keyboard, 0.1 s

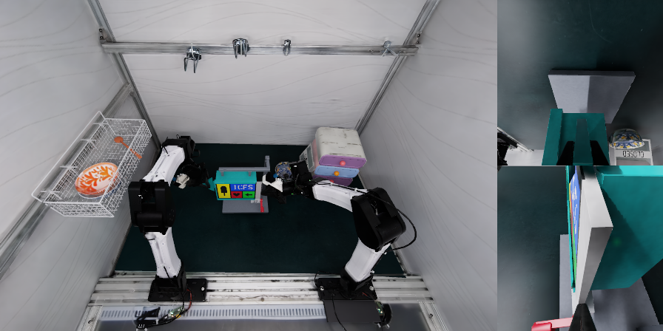R 75 735 463, -87 48 8, 8 -3 100, 0. L -168 719 493, 42 91 -1, -1 2 100, 10. Camera 865, 1 76 64, 100 -1 0

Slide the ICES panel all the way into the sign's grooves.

L> x10
